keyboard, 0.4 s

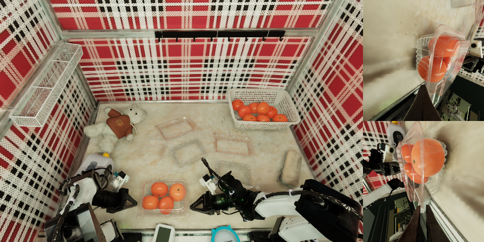R 48 818 232, -89 45 -6, 45 89 1, 12. L -192 822 247, 69 72 7, 72 -69 6, 0. Camera 890, 0 77 64, 100 0 0

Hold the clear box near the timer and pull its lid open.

R> a10 s1 x1 L> d10
